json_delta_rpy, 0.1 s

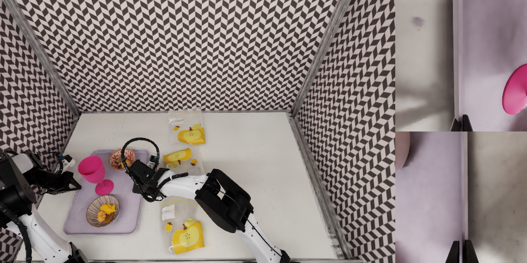R 302 153 31, 37 40 -84, -1 -90 -43, 2. L 301 423 28, 17 -46 -87, 3 -88 47, 3. Camera -102 -70 868, 64 1 -77, 0 -100 -1

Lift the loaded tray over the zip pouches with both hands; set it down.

{"right": {"position": {"x": -0.3, "y": -0.2, "z": -0.9}, "rotation": {"roll": -0.2, "pitch": 0.0, "yaw": 0.0}, "grip": 0.00}, "left": {"position": {"x": 0.1, "y": 0.4, "z": 0.6}, "rotation": {"roll": 0.0, "pitch": 0.0, "yaw": -0.1}, "grip": 0.00}}
